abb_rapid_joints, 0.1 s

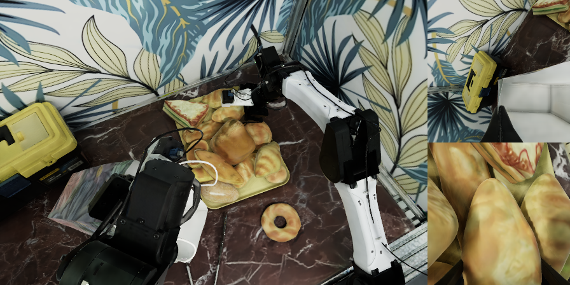R joints -6 145 127 -53 -26 -75, 566 -279 40, 31 41 -86, 93 -31 19, 70. L joints -48 98 108 -62 -45 22, 367 81 334, 81 14 -57, -43 -52 -74, 2. Camera 159 1 774, 41 -19 -89, -43 -90 -1
T_ROB_R: MoveAbsJ [-5.6,145.2,127.4,-52.9,-25.9,-75.2], vmax, fine, tool0;
T_ROB_R: g_MoveTo 70.4;
T_ROB_L: MoveAbsJ [-48.2,98.1,107.9,-61.9,-44.7,21.6], vmax, fine, tool0;
T_ROB_L: g_MoveTo 2.0;

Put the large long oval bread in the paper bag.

T_ROB_R: MoveAbsJ [-5.6,145.2,127.0,-52.2,-25.9,-75.2], vmax, fine, tool0;
T_ROB_R: g_MoveTo 68.6;
T_ROB_L: g_MoveTo 0.0;
